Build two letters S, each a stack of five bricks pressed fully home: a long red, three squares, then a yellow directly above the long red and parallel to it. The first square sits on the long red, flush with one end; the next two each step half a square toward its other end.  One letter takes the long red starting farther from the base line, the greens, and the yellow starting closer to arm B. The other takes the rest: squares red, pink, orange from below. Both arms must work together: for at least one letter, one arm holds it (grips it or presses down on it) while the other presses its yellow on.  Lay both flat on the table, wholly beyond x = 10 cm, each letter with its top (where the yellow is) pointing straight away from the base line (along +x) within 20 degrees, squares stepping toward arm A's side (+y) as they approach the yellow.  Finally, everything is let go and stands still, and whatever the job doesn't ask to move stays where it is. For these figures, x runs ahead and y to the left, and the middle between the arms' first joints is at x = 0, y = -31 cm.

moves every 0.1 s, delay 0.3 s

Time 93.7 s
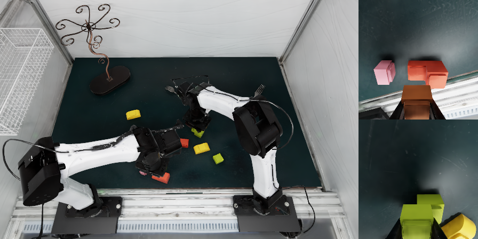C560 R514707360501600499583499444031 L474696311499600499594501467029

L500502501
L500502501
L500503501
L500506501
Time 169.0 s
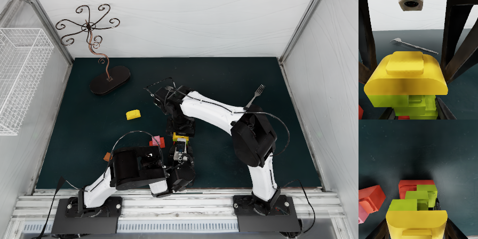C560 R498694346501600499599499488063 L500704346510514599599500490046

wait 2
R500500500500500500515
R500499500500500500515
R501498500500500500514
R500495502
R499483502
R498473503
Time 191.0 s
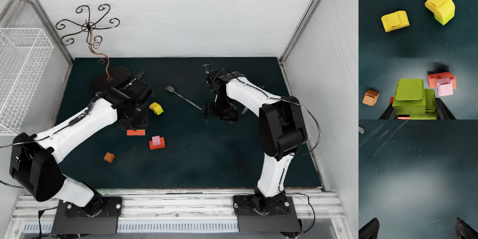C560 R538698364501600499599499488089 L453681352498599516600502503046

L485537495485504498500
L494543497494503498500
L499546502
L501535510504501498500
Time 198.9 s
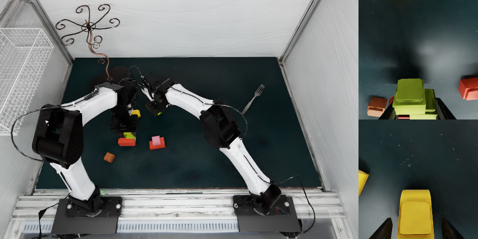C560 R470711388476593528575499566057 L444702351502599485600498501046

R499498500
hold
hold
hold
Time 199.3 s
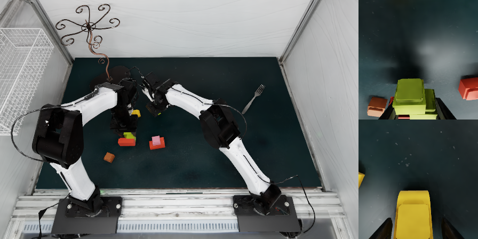C560 R470711389476593528575499566057 L444702351502599485600498501046

hold
hold
R500500499499499499478
R500499499499499499478
R501501498499500499482
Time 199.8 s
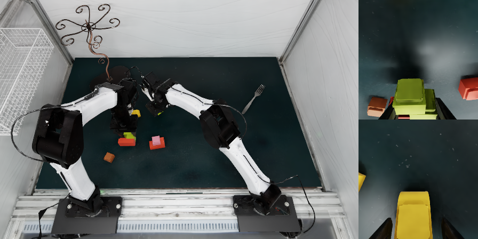C560 R470711389476593528575499566053 L444702351502599485600498501046

R502504497499500499494
R503505496498500499466
R503504497499500498468
R503493497499500498469
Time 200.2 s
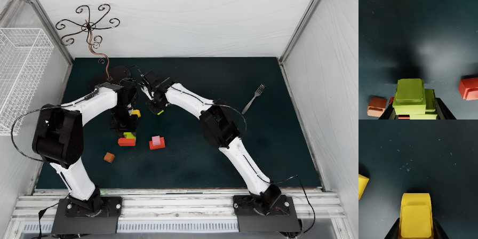C560 R469709389475592529575500566032 L444702351502599485600498501046

R503482497499500498469
R503458497
R500436500
R510431498502502502490 L501500500
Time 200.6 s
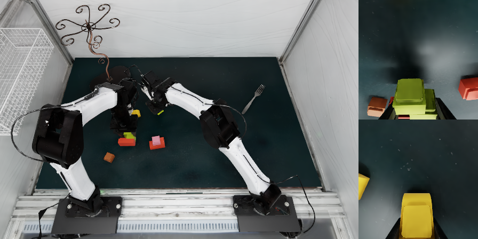C560 R470707389476593527575500566031 L444702351502599485600498501046

R525441490502505502490
R553469480502510501490
R564469485509515507490
R565460495519519514490 L500488500
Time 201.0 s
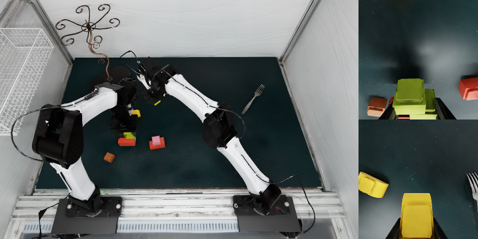C560 R472693387476593527575500566031 L444702351502599485600498501046

R556449509528520519490 L500476500
R551449514531521520490 L502456500501501500500
R551454512530520519490 L503442497502501501500
R555459509529521516490 L513447492510501501500
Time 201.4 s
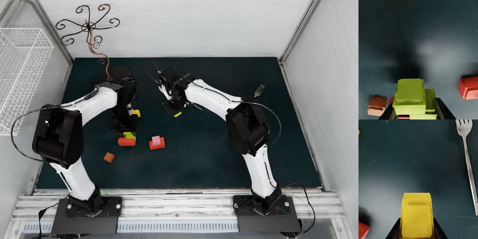C560 R498692376480592535585499553031 L444698352502599486600498501046

R558461507529521515490 L522459487517502502500
R559461506529520513490 L532479484524501502500
R559461505528520512490 L536495490529499502500
R549474507525517510490 L538504500533497501500
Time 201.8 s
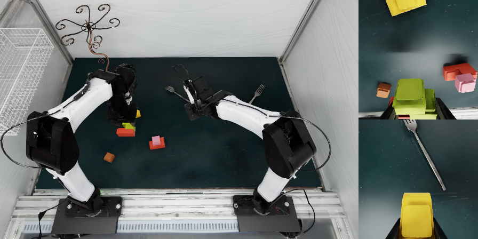C560 R519688372480581555593498536031 L450681351503600501600497496046

R539490508523514508490 L541504510537496500500
R521514510517509506490 L543500516541495498500
R509529511514506505490 L544496518543495496500
R500528515513504505490 L543493518545494494500
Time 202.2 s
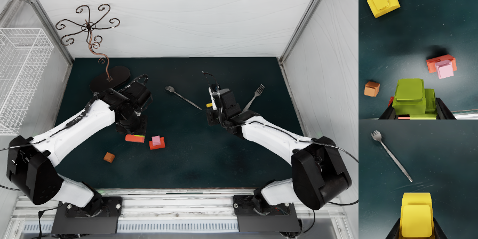C560 R535689369486571570598498521031 L462681344501596528599502489046

R497526516513503506490 L544489519545494492500
R496510518513503506490 L544486518546494491500
R495499519514503507490 L545484517546494490500
R496486518514503506490 L545486515546494490500
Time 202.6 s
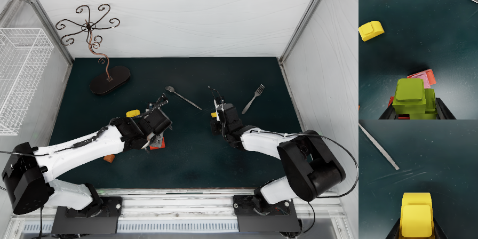C560 R537707368488571570598497520031 L476683343505579561599505485046

R498485513511503505490 L544487512545494490500
R499485510509503504490 L542489510544495490500
R500485509507503504490 L540491509543495489500
R500487507506503503490 L527505507534495489500
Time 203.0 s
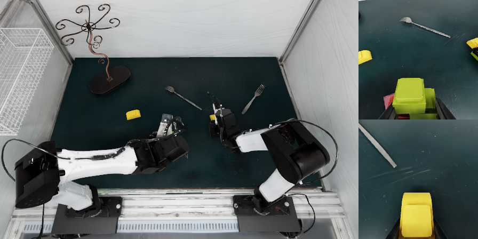C560 R536709370487567573598498519031 L489684343510554584599506484046

R501488506506503503490 L517518506526495489500
R501489506505502502490 L508526504518495490500
R501491504504501502490 L502529502512496490500
R500493503503501501490 L499518501508497490500
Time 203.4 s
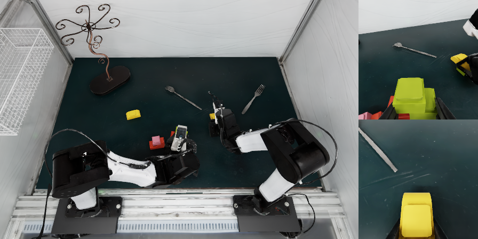C560 R536707372486564576598499518031 L500691345512524596599509485046

R500495502 L498510501506497490500
R500496501 L496504500504498492500
R500497500 L495503499503498495500
L495501499503498496500
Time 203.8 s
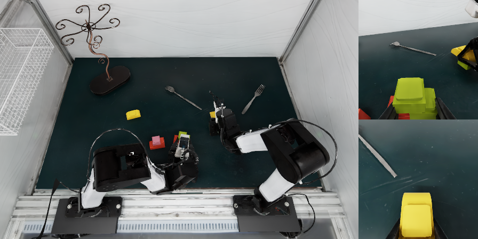C560 R536706372487562578599500517031 L502699345512518598599506487046

L494503499502498498500
L494505499
R500502499 L494505499
R500502499 L495505498
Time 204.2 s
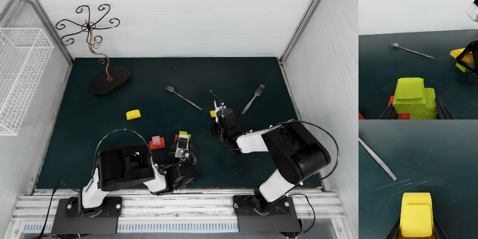C560 R536705373487561578599500517031 L502698346512515598599501488046

L496503499
hold
hold
hold
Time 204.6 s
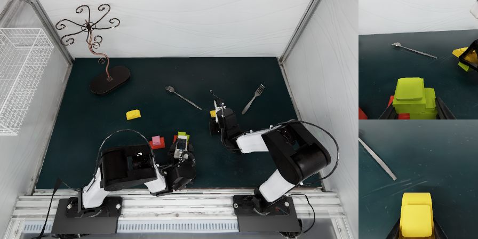C560 R536705373487561578599500517031 L500699345511515598599502489046

hold
hold
hold
R500504499498500500490 L500505500
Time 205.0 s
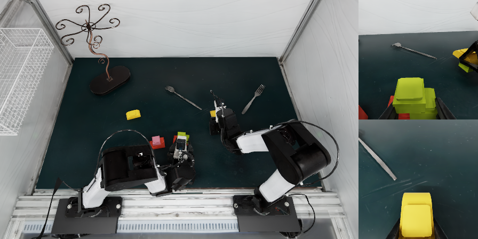C560 R536705373487561578599500517031 L500699345511514598599501489046

R500508499 L500509500
R500510499 L500511500
R500512499 L501510500
R500512500 L502506500
R499510500 L503504501
R499507501 L503502501
R499506501 L503501501
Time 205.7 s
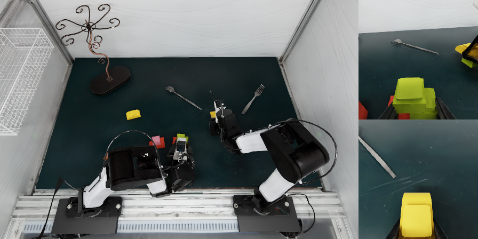C560 R537707372487562577599500517031 L500704345510515598599504489046

R499505501 L503501501
R499505501 L504501501
R499505501 L504501501
R499505501 L504501501
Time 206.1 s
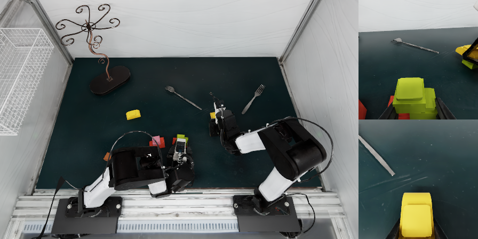C560 R537708372487562578599500517031 L499704345510514598599502490046

R499504500 L504501501
L503501500
L503501500
L502501500
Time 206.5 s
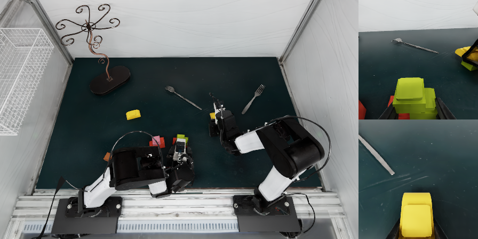C560 R537709372487562577599500517031 L500704345510514599599501490046

hold
hold
hold
hold
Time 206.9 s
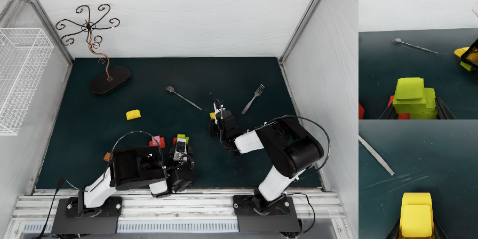C560 R536709372487562577599500516031 L500704345510514599599501490046

R500499500500499500515
R500498500500500500515
R500497500500500500514
R500497500
R500486500
R500475500
